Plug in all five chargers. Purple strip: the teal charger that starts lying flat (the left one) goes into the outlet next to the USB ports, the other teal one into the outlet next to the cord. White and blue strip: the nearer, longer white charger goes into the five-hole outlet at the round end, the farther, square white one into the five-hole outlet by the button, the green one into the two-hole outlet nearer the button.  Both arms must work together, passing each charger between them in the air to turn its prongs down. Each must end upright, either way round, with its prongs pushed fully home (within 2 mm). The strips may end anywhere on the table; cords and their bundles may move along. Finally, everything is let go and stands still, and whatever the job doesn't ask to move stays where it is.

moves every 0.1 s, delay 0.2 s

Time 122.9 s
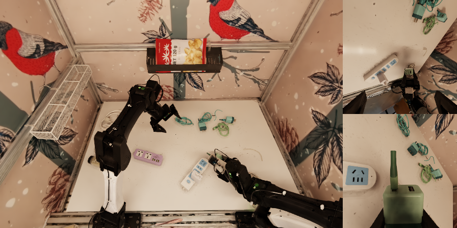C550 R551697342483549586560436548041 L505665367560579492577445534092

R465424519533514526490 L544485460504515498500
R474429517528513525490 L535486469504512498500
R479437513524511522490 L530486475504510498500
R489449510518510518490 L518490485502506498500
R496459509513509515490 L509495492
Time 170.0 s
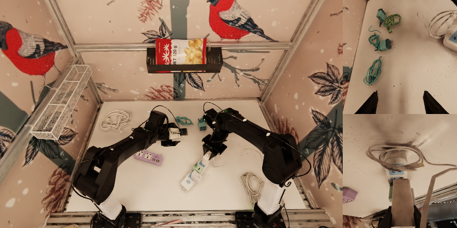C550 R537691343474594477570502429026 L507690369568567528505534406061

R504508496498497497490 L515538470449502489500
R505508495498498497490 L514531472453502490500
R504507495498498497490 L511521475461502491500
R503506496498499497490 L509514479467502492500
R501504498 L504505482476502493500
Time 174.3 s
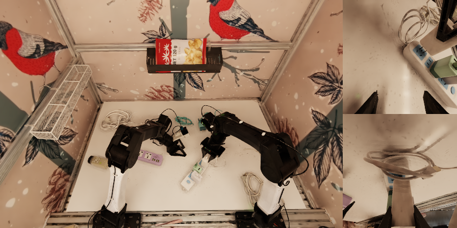C550 R537697343476594476573501432026 L513708358578558476503457410061

R500505501
R500503500
R500502500
hold
hold
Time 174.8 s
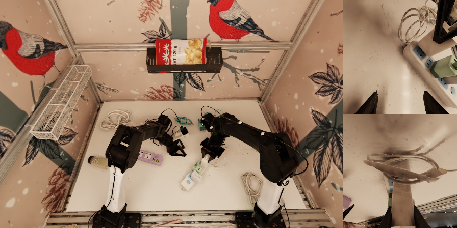C550 R537699343476594476573501432026 L513708358578558476503457410061

hold
R500502500
R500503500
R500505500
R500505500
R500506500
R500506500
R500507500
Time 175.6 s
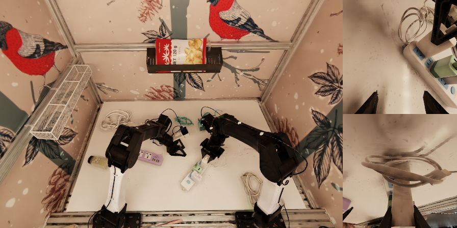C550 R537700343476594476573501432026 L513708358578558476503457410061

R500509500
R501510500
R501511500
R501512500
R500511500
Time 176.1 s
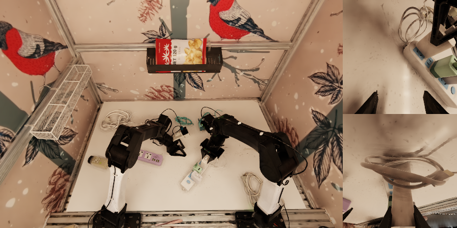C550 R537701343476594477573502432026 L513708358578558476503457410061

R500511500
R500513501
R500514501
R500516500
R500500500
R500500500
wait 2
R500503501
R500505501
R500507501
R500509501
R500510501
R500512501
R500514501
R500516501
R499518501
R500520500
R500522500
R500524500
R500524500
R500524500
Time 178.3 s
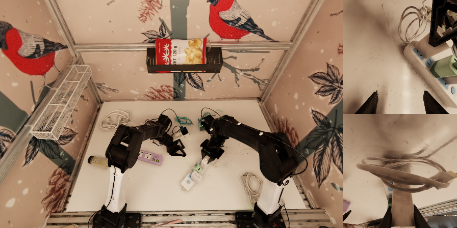C550 R537702343476594477573502432026 L513708358578558476503457410061

R500500500500500500490
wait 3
R499501501500500500521
R499501501500500500521
R499501501500500500519
hold
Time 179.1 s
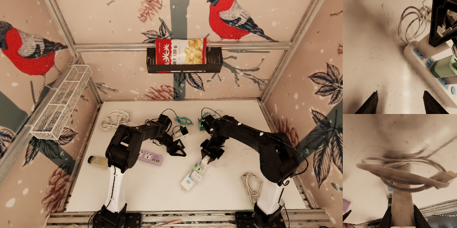C550 R537702343475594477573502432046 L513708358578558476503457410061

hold
hold
R500485501
R500469501
R503447507501502500508
R506430512502504500508
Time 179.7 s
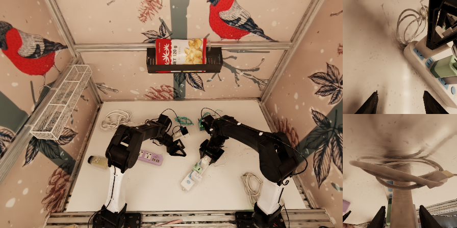C550 R537701343476594477573502432046 L513708358578558476503457410061

R520438530504511500505
R533453545504518500500
R545474559503524499500
R547487566503526498500
R548501564503525500500
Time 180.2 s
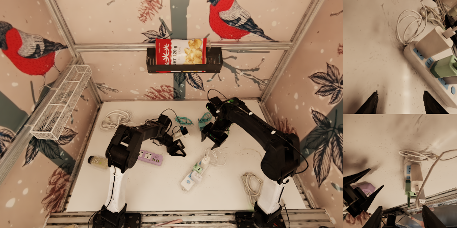C550 R542679360469595490563512423054 L513708358578558476503457410061

R550509560503526501500
R555517557504526503500
R555522560505527505500
R555525562507526506500
R553524565508526507500
